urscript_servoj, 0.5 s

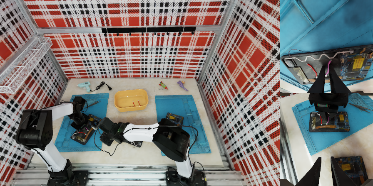R joints 65 109 69 -11 0 -1, 206 137 83, 27 57 -78, 91 -42 1, 23. L joints -2 101 56 -45 0 -60, 291 296 19, 0 1 -100, 85 -53 0, 9. Camera -135 -86 873, 65 2 -76, 1 -100 -2
servoj([1.1364, 1.9046, 1.2095, -0.2001, 0.0074, -0.0178]) # right
rq_move(189) # right
servoj([-0.0339, 1.7661, 0.9821, -0.7795, 0.0025, -1.0436]) # left
rq_move(230) # left

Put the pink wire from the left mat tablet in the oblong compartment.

rq_move(190) # right
servoj([-0.0359, 1.7254, 1.0192, -0.8511, -0.0003, -1.0453]) # left
rq_move(255) # left
